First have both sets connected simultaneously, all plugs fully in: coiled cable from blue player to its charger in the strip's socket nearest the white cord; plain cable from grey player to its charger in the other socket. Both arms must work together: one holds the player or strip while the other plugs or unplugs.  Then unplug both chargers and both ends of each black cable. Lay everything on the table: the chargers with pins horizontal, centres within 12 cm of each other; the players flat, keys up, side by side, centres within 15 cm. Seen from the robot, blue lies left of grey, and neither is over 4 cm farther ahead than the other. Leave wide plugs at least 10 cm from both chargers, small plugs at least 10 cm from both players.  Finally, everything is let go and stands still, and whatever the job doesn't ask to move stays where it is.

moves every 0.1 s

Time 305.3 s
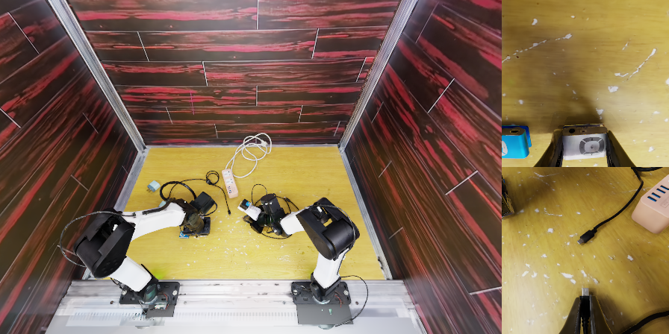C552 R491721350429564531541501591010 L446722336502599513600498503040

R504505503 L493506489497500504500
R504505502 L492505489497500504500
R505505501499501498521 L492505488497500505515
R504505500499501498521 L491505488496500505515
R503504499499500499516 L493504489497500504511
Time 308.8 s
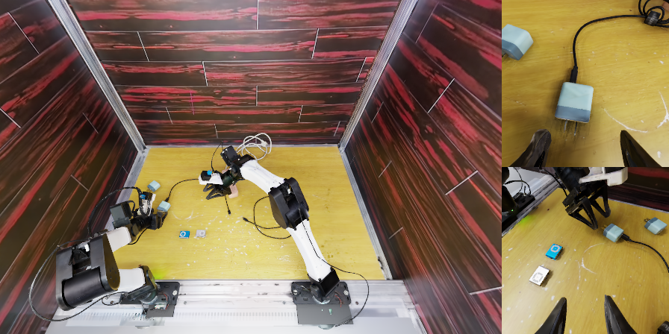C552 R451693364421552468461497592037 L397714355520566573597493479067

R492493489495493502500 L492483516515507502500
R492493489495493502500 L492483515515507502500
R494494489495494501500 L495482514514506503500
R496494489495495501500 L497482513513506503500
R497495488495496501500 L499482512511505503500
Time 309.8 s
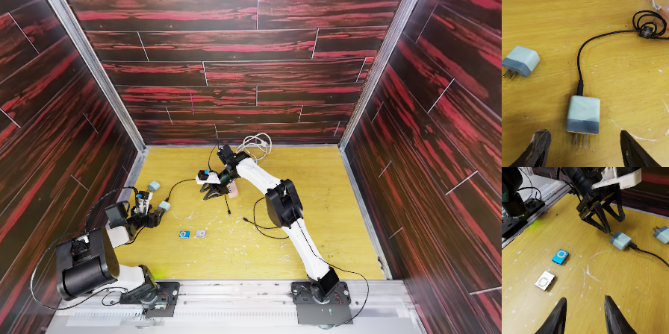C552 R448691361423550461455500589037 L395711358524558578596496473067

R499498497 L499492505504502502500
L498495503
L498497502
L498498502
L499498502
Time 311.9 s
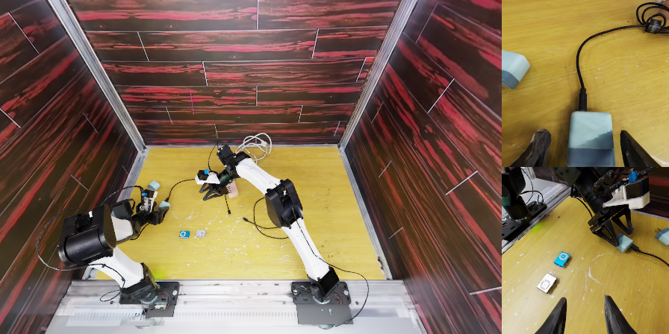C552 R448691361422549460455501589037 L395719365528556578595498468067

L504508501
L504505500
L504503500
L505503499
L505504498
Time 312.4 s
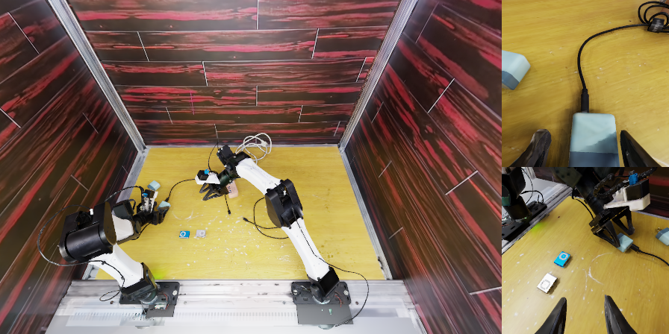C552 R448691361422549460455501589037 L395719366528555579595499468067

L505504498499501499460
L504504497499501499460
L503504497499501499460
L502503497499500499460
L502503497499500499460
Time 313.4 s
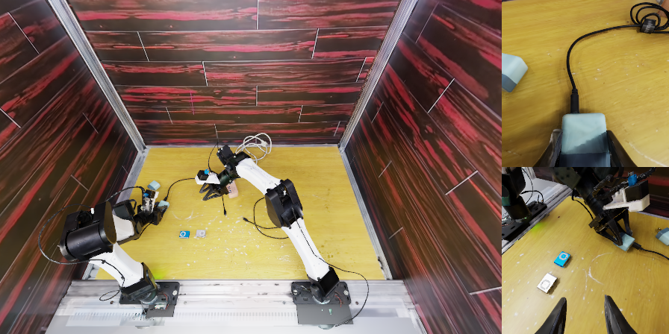C552 R448691361422549460455501589037 L396719366528554579594499467041

L502503497
L502503497
L501503498
L501503498
L501503498
L501503498
L501503498
L501503498
L501503498
L501503498
L501503498
L501503498
L502485498
L504468498
L508458496499504500490
L509452499503509502490
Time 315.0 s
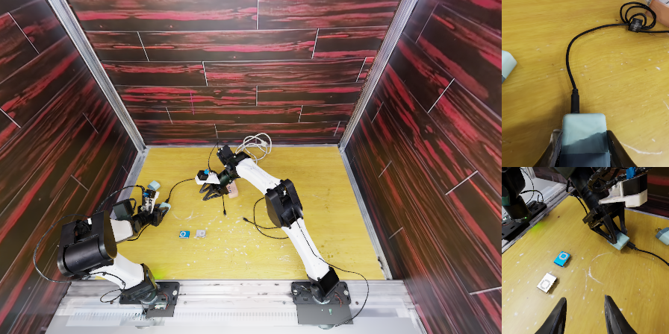C552 R448691361422549460455501589037 L399715362532559574593493465041

L512457499506515503490
L518464495507521503490
L523468491508525503490
L524466490510527503490
L524463490512528503490
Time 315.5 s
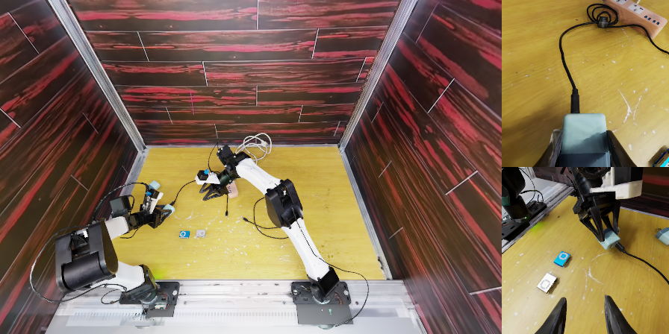C552 R448691361422549460455501589037 L407710356550561562582488445041

L524462490513529503490
L524464489513528503490
L522467490513525502490
L520470491513522502490
L513473497513516502490
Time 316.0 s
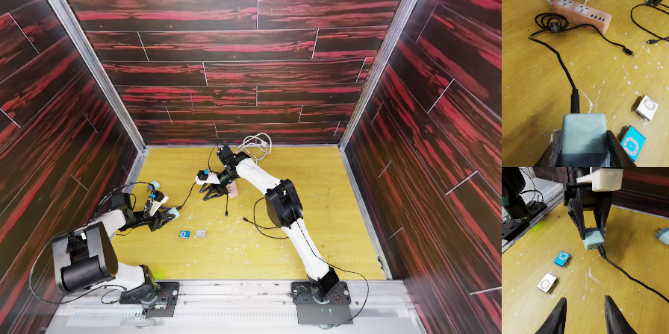C552 R448691361422549460455501589037 L416705349566560546564488424041

L510474500513513502490
L508474502513511501490
L507474504513511501490
L506474505513510501490
L506475506513510501490
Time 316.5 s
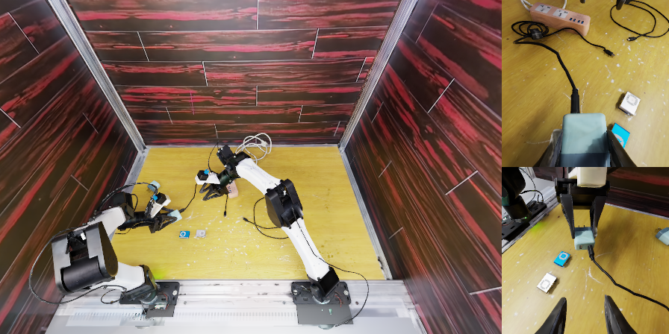C552 R448691361422549460455501589037 L419703346571559539555489417041

L506477505512509501490
L506478504511509501490
L503479506511507501490
L501480509511505501490
L500482511511503500490
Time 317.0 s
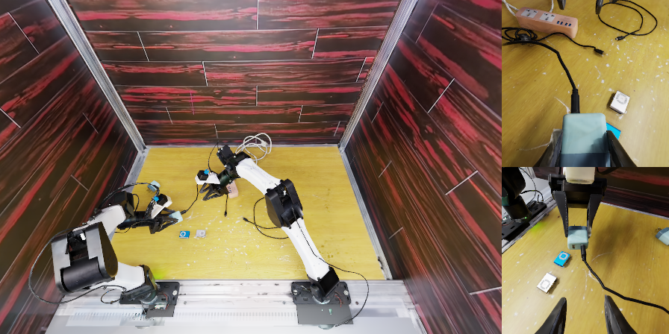C552 R448691361422549460455501589037 L421702344573558535549490413041

L499482512511502500490
L499482512511502500490
L499483512511502501490
L498485511510502501490
L499488508508501501490
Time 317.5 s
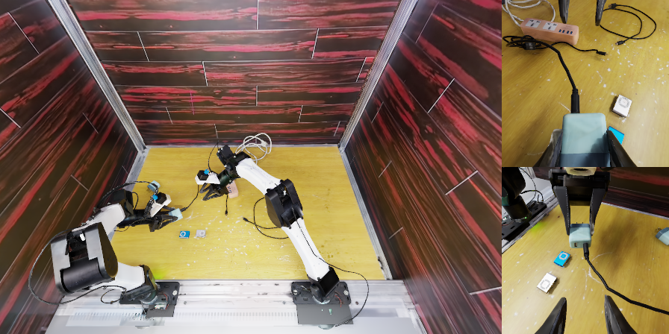C552 R448691361422549460455501589037 L421699345574556536547494412041

L499492506505501501490
L499496503503500501490
L499499502
hold
hold
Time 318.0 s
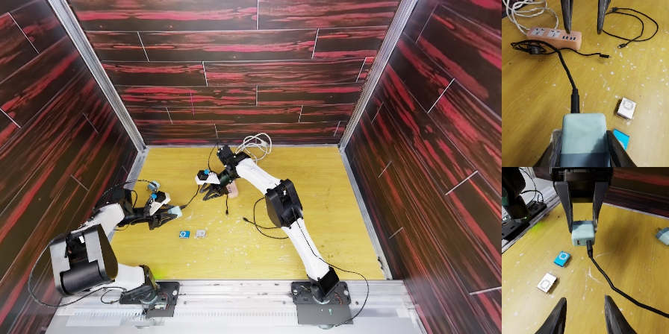C552 R448691361422549460455501589037 L421697347574555538547499412041

hold
hold
R486503495500499499495
R473506491501499499495
R473506491
R466513489
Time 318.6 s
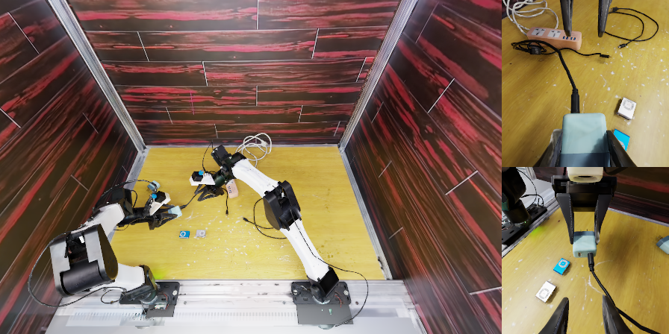C552 R443689357423549460453499588033 L421697347574555539547499412041

R467520492
R469521497499501497500
R472521497
R477520497
R484519497
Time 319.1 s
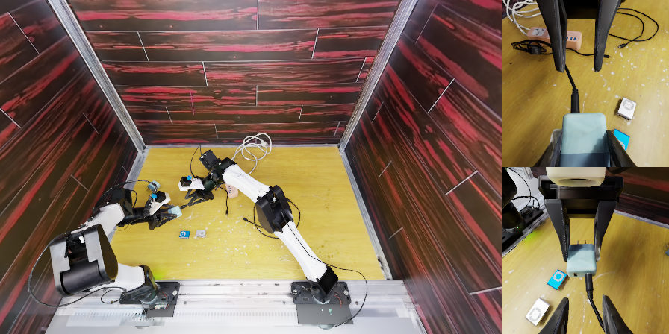C552 R434692354424551459453500588033 L421697347574555539547499412041

R486519499
R487520499
R487522499
R487522498
R488523497
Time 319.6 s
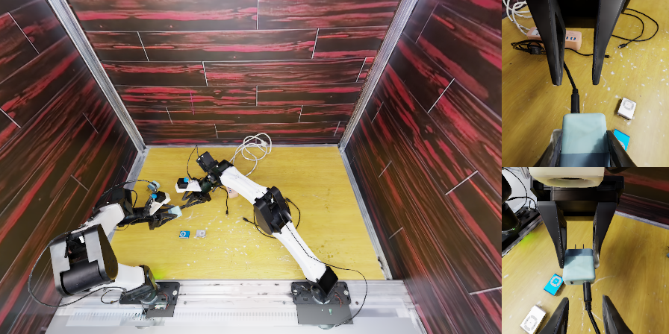C552 R431693353424551460453500589033 L421697347574555539547499412041

R488524497
R490525497
R492525498
R494523499
R495522499
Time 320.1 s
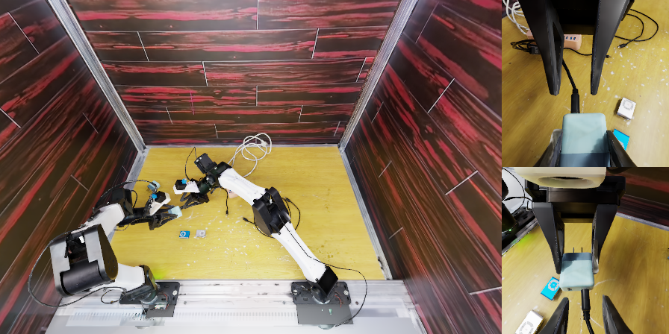C552 R429694353423550460454499589033 L421697347574555538547498412041

R495522499
R495521499
R496519499
R498511499
hold
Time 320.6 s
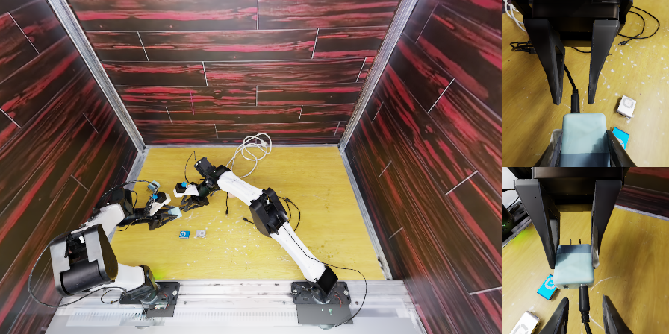C552 R428700353424551459454502589033 L421698346573556538547498412041

R499498500 L501497501
L501497501
L501497501
L501497501
L501497501
L501497501
L501497501
L501497501
L500498501
L500498501
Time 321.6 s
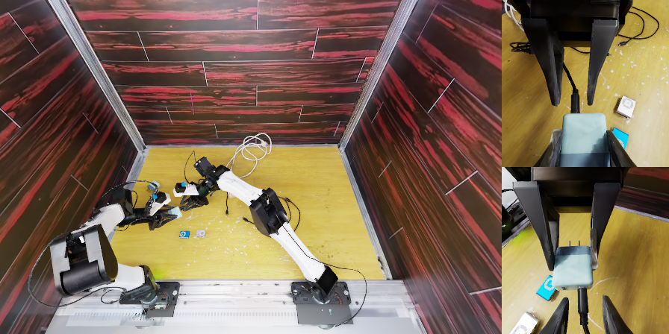C552 R428699353424551460454501589033 L421698346574556538547498412041

L500498501
hold
hold
R500502499500499500490
R500503498500499500490
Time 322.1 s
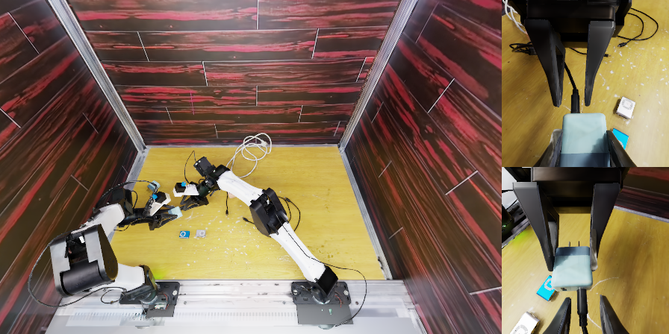C552 R427699353424551460454501589026 L421697346574555538547498412041

R500504498500499500472
R500505497500500500477
R500505499500500500492
R500505500501500500493
R501504500501500499493
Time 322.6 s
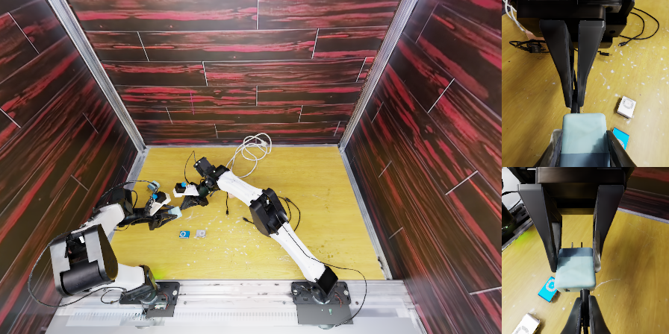C552 R427699352424550459453502588009 L421698346574556538547498412041

R501504500501501499493
R501504500
R501504500
L501498501
L501497501
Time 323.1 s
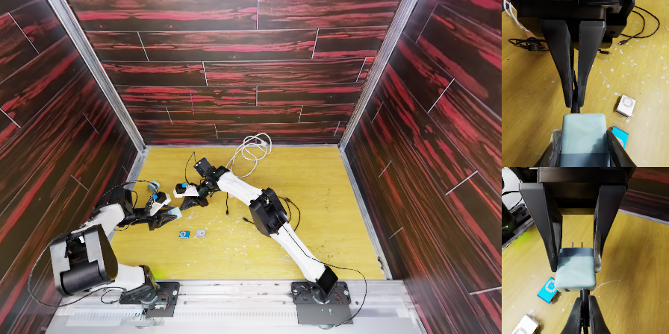C552 R427700352424549458452501588008 L421698346573557538547498412041

L501497501
L501497501
L501497501
L501498501
L501498501
L501498501
L501498501
L501498501
L501498501
L501498501
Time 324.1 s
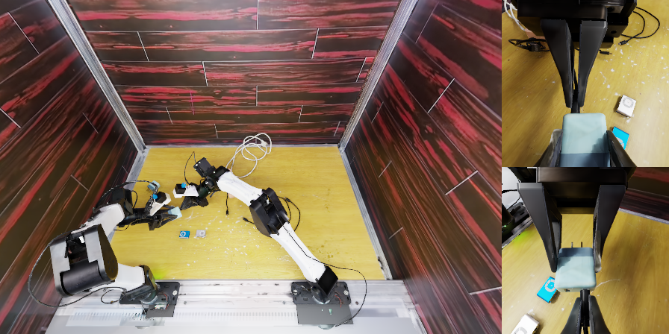C552 R427700352424550459453500588008 L421698346573557538547498412041

hold
R505504508500502498493 L498501500500499501490
R510507516500504497493 L495504500499499503490
R515509523501506495493 L492507499498498504490
R518512527501508494493 L490509498497497506490
R522514533502509493493 L488512498496497507490
R525516536502510492493 L486513497495496508490
R527517539502511491493 L485515496494496509490
R527517539502511491493 L485515496494495509490
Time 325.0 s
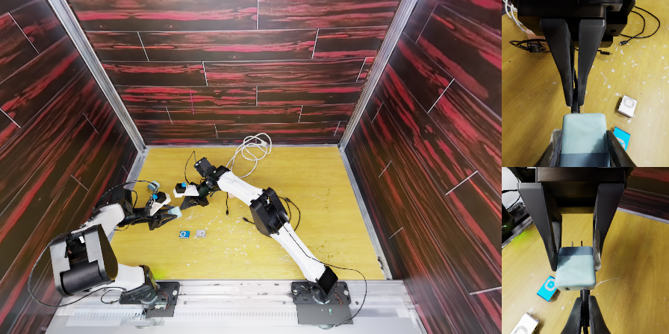C552 R428699352424551460453501589008 L421698347573556538547499412041

R529518541502512491493 L484516496493495509490
R530520543503513490493 L483517495492495510490
R532521545503513490493 L482518495492494511490
R534522547503514489493 L481519494492494511490
R535523549503515489493 L480520494491494512490
R537523551503515488493 L479521493491494512490
R537523551503515488493 L479520493491494512490
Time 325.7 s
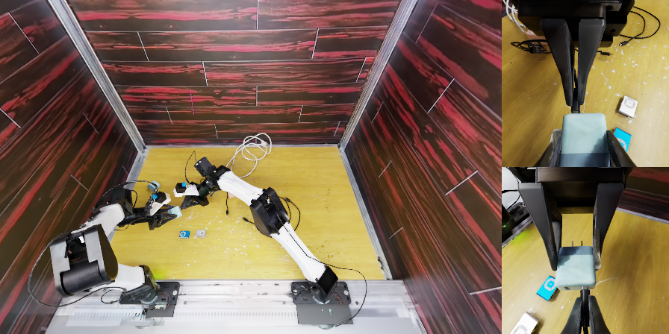C552 R428699353424551460454500589008 L421698347573556539547500412041

R537523550503515488493 L479520493491494512490
R537523550503515488493 L479521493490494512490
R537523550503515488493 L479521493490493512490
R537523550503515488493 L479520493490493512490
R537523550503515488493 L479521493490493512490
R537524550503515488493 L479521493490493512490
R537524550503515488493 L479521493490493512490
R537523550503515488493 L479521493490493512490
R537523550503515488493 L480521493490493512490
R537523550503515488493 L479521493490493512490
R537524550502515488493 L479521493490493512490
R537524549502515488493 L480521492490493512490
R537523549502515488493 L480521493490493512490
R500500500500500500493 L500500500500500500490
hold
R502501504
R503502504 L498502500
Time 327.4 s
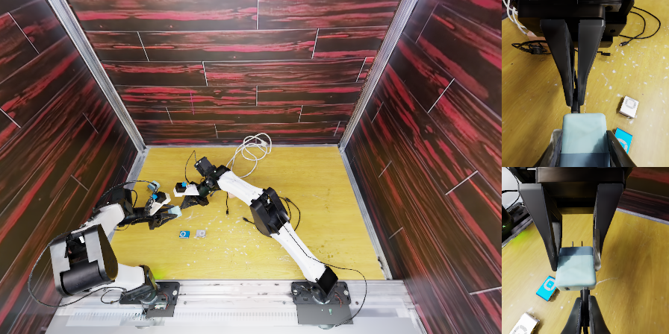C552 R428699353423551460454500589008 L421697347573556539546501411041

R503502504 L498502500
R511502517501505497493 L493500499498498504490
R519501530502509495493 L488499498496496507490
R522501534502510494493 L486499498495496508490
R529502542502512492493 L482501497495494510490
R534505548502514490493 L479504496494493512490
R538508551502515488493 L478507494492493513490
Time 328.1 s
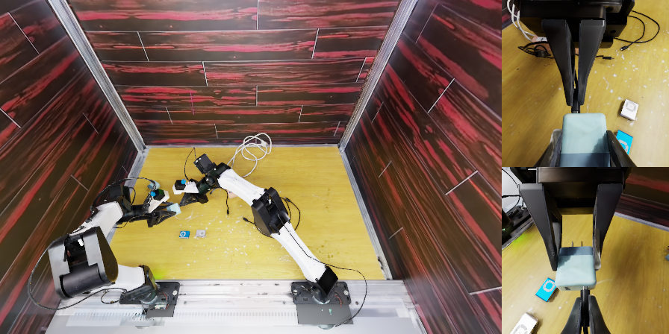C552 R428695354422550462455498589008 L420693348574555540546503411041

R541513554501516487493 L476512492490492514490
R543517556501517487493 L475516491489491514490
R542523554500516488493 L475521489488491515490
R542526553500516488493 L474524489487491515490
R542526553500516488493 L474524489487491515490
R542526553500516488493 L475524489487491515490
R541526553500516488493 L475524489487491515490
R541526553500516488493 L475524489487491515490
R541526553500516488493 L475524489487491514490
R541525553500516488493 L475524489487491514490
R541526553500516488493 L475524489487491515490
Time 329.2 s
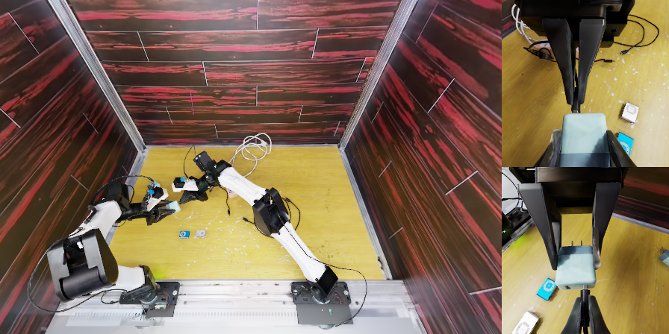C552 R428692355423552464456497590008 L420690349574554541546504411041

R541525553500516488493 L475524489487491515490
R541525553500516488493 L475524489487491514490
R527513535500509495493 L482520490489494513490
R503501504 L486519491490496512490
R486492485499494504493 L487516493492497512490
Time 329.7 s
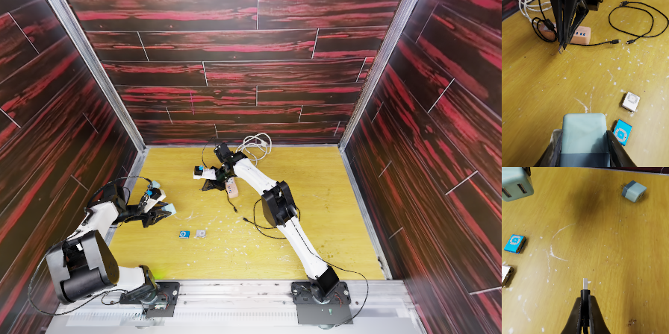C552 R446702376427566482478503598008 L416693347568560542552501414041

R483487484500493506493 L486513495493497511490
R486483490501494507493 L486512496494497511490
R488481494501495508493 L486512496494497511490
R487481494501495508493 L488513496494498510490
R486482492501494509493 L489513496494498510490
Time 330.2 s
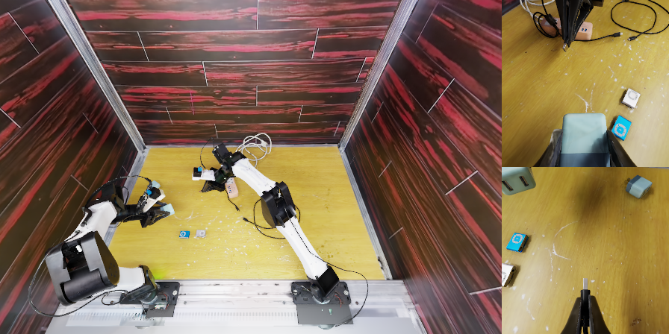C552 R446702375429568482478503598008 L415692347566563541553500415041

R485483491501494509493 L490514496495498509490
R485484491500494509493 L490514496495498509490
R485484491500494509493 L490514496495498509490
R485484490500494509493 L491513496495499508490
R486484491500494509493 L493511497496499507490
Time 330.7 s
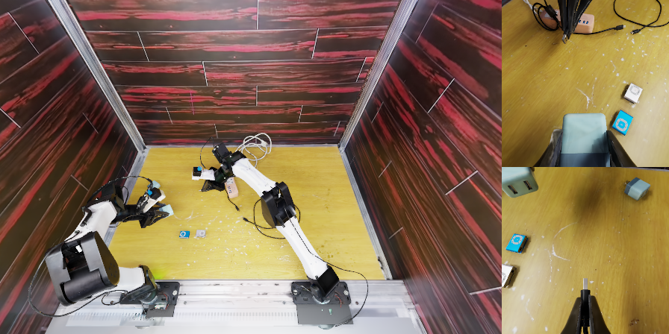C552 R445701375429568482478503598008 L413694346563567540554501416041

R488486492500495508493 L495509497497499505490
R490488493500495507493 L497506498498500503490
R492492494500496505493 L499504499
R495495496500497503493 L500502499
R498499498
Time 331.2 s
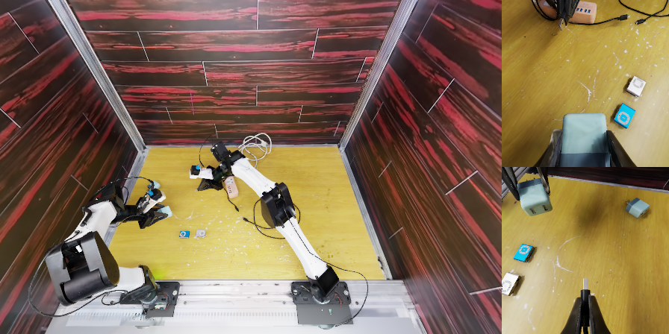C552 R442697374425562479474501597008 L412695346559570540554501416041

R500503499
R502504500
R502504500
R502503500
R502503500
R502503500
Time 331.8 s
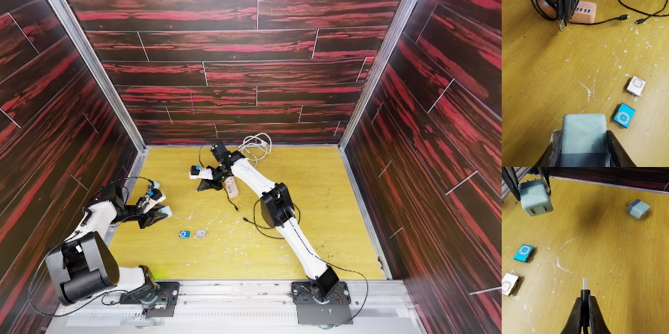C552 R442697373424562479473501596008 L412695346560570539554501416041

R502503500
R502502500
R502502500
R501502500
R501502500
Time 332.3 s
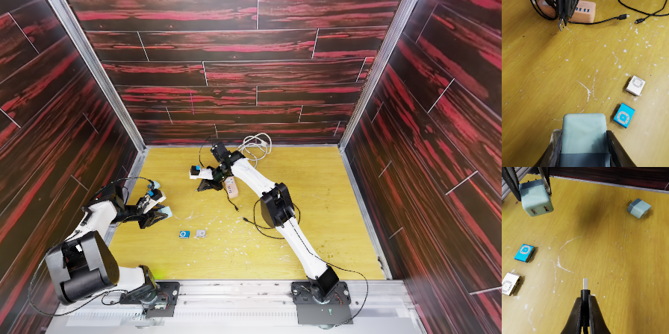C552 R442697373425562478473501596008 L412695346560570539554501416041

R501502501
R494509489500497499493 L495503507501493499490
R487516478500493499493 L489506514502487498490
R484518474500491500493 L487507517503485498490
R480518471502489501493 L482504524505482499490
R480522471502489502493 L479503529506479499490
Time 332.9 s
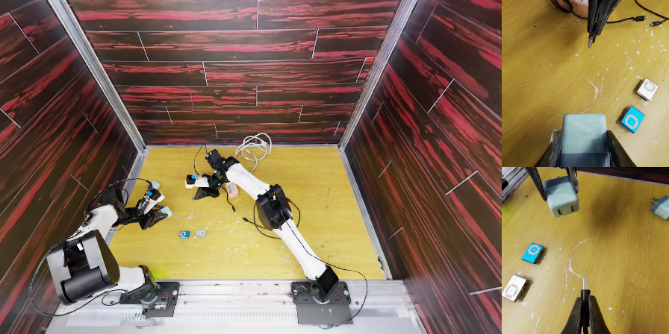C552 R438704365429564471465503594008 L409700348556569546565498424041

R485520478501491502493 L481501526506481500490
R488527484501494502493 L479501528507480501490
R490532488501497503493 L475501530507478502490
R493527492501498503493 L476500528507480502490
R492520495502499505493 L473500531507478502490
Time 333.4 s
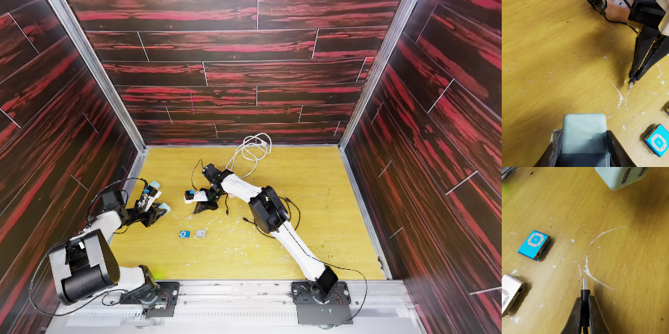C552 R437719357433565465459506591008 L404703354547566559580497439041

R489512500504499506493 L470501534508475502490
R491510501503500505493 L466504535508472502490
R493506502502500504493 L464505536508470502490
R495504502501500504493 L461503537509469503490
R497504501 L460500537510469503490
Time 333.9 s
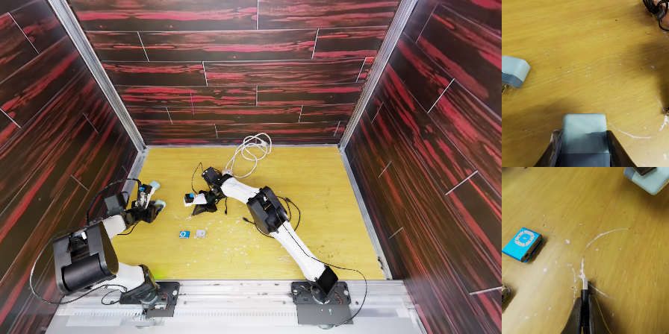C552 R434722357430563467458500591008 L395710362528565571594496467041

R498504500 L460499536511469503490
R499503500 L460498534512469503490
R500504500498501500526 L460498532512469503490
R500503499498501500526 L461498531513470504490
R504489501498501499520 L469500526512477504490
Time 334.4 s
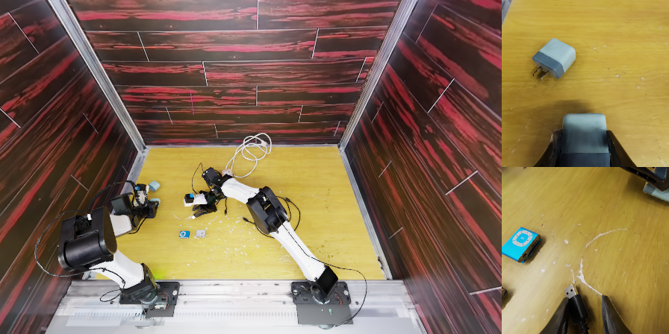C552 R434723357429563467458500591033 L385718369505564577600496497041

R507473503 L476502521512484505490
R507467504 L483497517511490505490
R510453505 L488498512508493505490
R514442508503500503500 L491500507505494504490
R516433510504500504500 L493501504503494503490
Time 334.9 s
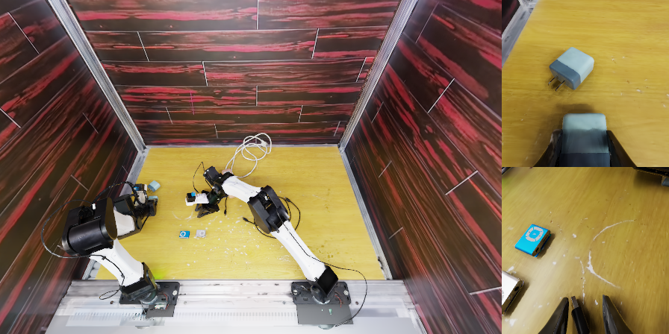C552 R438720356433565465459508591034 L381719373498557582600498503041

R510436509505499506500 L494501503502494502490
R509439507505499507500 L495501502502495502490
R508446504505498506500 L495501501501495502490
R509449503504498505500 L496501501501495502490
R509450503504498505500 L496501501501495502490
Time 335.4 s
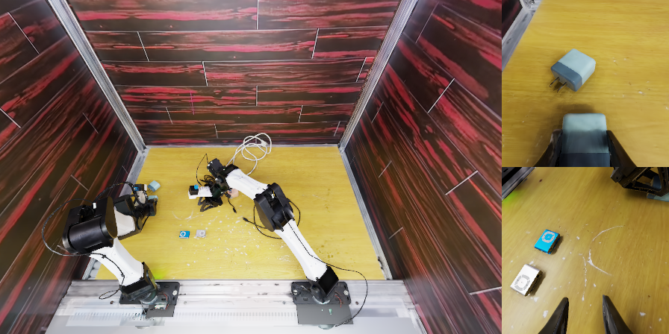C552 R443711358432565465460508591034 L381719374497556583600498504041

R507449504505498506500 L496501501501495502490
R505449504506498507500 L496501501500496501490
R503449504506498507500 L496501500500497501490
R503450503506498507500 L497501500
R503451503506499507500 L498501499
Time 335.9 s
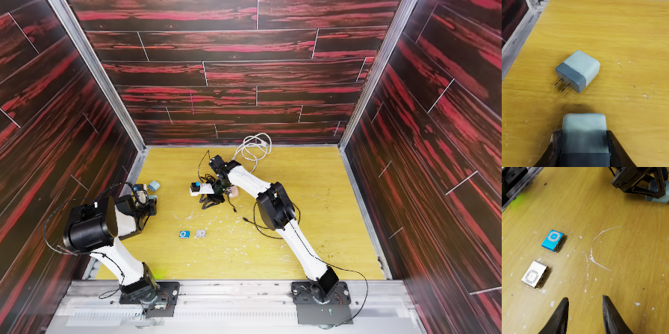C552 R445707359433565464459508591034 L380719374494555583600499508041

R504452503506499507500
R502455503506499507500
R501459502506499506500
R501463502505499506500
R500463502505498506500
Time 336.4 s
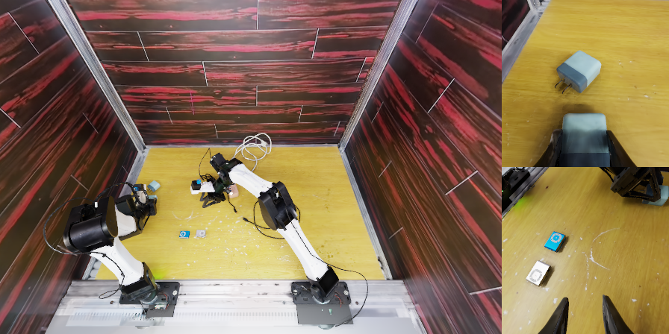C552 R446705359432565465460508591034 L380719374493555583600499508041

R500463502506498506500
R499463502506499506500
R499469502505499506500
R499477501504499504500
R499489501502499502500
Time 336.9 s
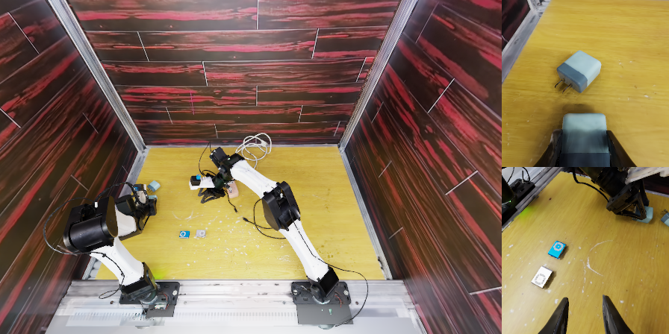C552 R446695360429562467458500591034 L380719374493555583600499508041

hold
R501506500
R501507500
R500507500
R500506500
R500506500
R500506500
R500506500
R500506500
R500506500
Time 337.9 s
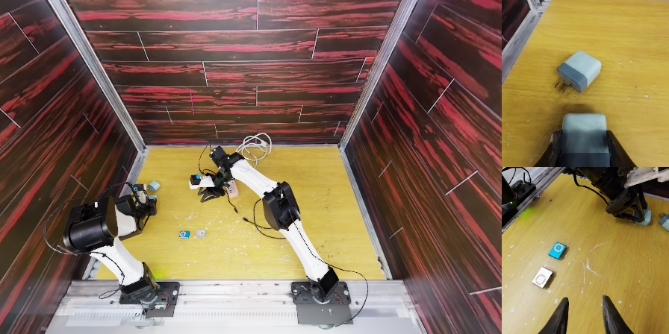C552 R446694360429562467458500591034 L380719374493555583600499508041

R502503488499509499500 L500501500499500500520
R504500476499517499500 L500501500499500500520
R510490470501524500500 L500501500499500500519
R501465478509527505500 L499494505
R500456492513529508500 L498489508505500501500
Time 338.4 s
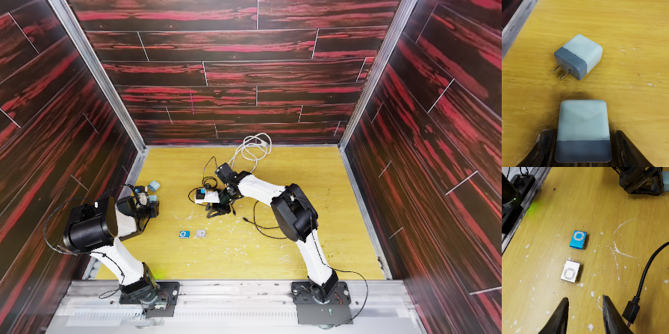C552 R454700345430567476477510597034 L380723372493559580600499509060

R506462502512531507500 L497489508505500501500
R515475509509532505500 L497475503505500501500
R522482510506533503500 L498461498505500501500
R515483511506525504500 L499461498504501501500
R517480510506525504500 L504462490501505501500
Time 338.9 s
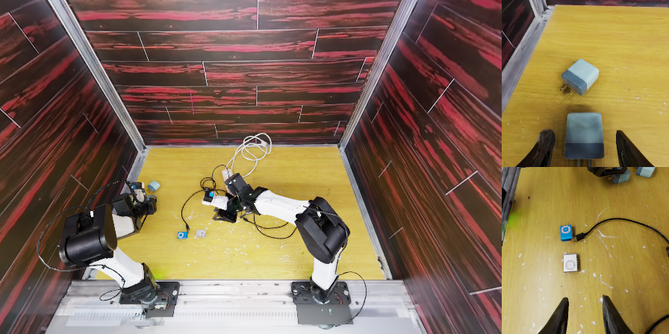C552 R462696343427568503509506599034 L380712372492555583600501508060

R522479509507526504500 L509473481495508499500
R532482505506529503500 L517476473490515499500
R535481505506530503500 L524474470489520500500
R535480507507531504500 L529477467487525500500
R535482507506531503500 L533484462484526499500
